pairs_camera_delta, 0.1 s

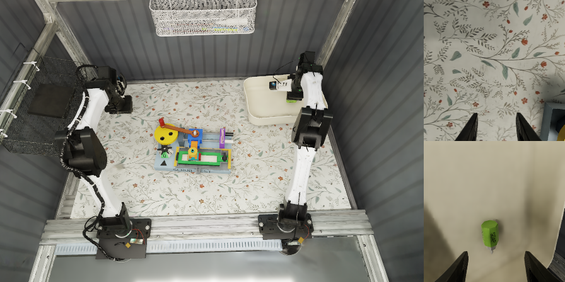R 364 -226 1115, 1 9 100, 6 -99 9, 63. L -365 -133 1029, 2 16 99, 100 -3 -1, 38. Camera 959, -3 -50 -86

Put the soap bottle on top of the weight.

R: position x=+20 y=+10 z=+20 rotation rx=-2.5 ry=+0.4 rz=-2.5 grip=+1 | L: position x=+0 y=+0 z=+0 grip=+1
